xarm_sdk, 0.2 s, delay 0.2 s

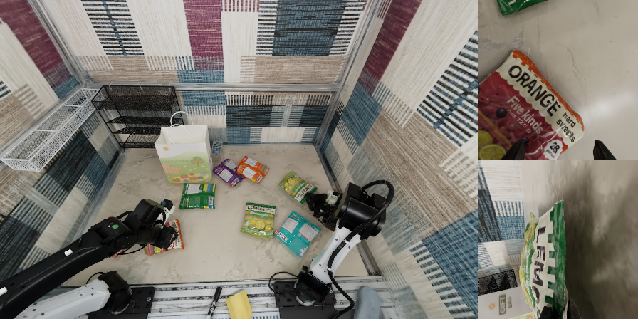R 374 -415 25, 85 37 -37, -34 -15 -93, 11. L 184 170 92, 34 -27 -90, -36 -92 14, 53. Camera -109 -69 807, 68 -3 -73, -4 -100 1
right.set_servo_cartesian([374.2, -414.9, 24.7, -111.7, 0.0, -66.8])
right.set_gripper_position(102)
left.set_servo_cartesian([183.9, 169.9, 91.9, 171.2, -24.2, -17.7])
left.set_gripper_position(487)

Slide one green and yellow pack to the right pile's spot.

right.set_servo_cartesian([366.9, -412.8, 30.3, -111.4, -0.1, -66.0])
right.set_gripper_position(84)
left.set_servo_cartesian([129.7, 188.9, 92.1, 178.9, -19.0, 14.9])
left.set_gripper_position(485)
